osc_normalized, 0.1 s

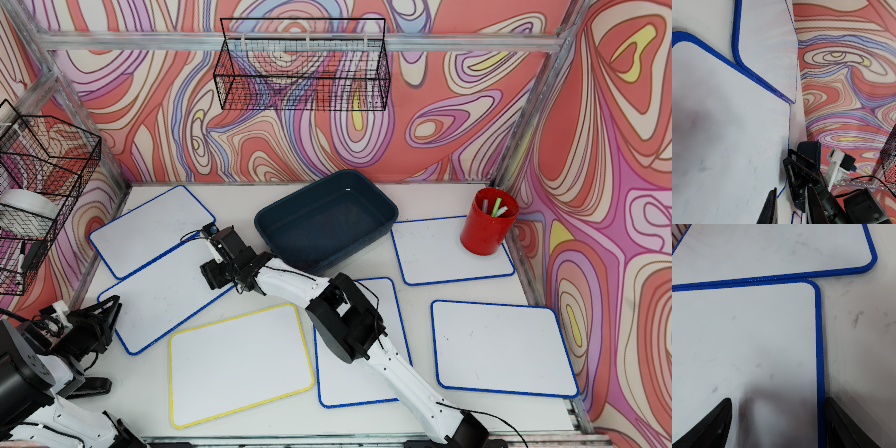R 438 233 19, 45 64 -62, 71 -68 -18, 66. L 300 420 77, 93 -26 -27, 23 -16 96, 18. Camera -120 -74 868, 63 0 -77, -1 -100 0

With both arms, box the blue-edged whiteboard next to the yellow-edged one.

[-0.003, 0.002, 0.000, 0.000, 0.000, 0.000, -0.34, 0.001, 0.008, -0.012, 0.006, 0.004, 0.001, 1.00]
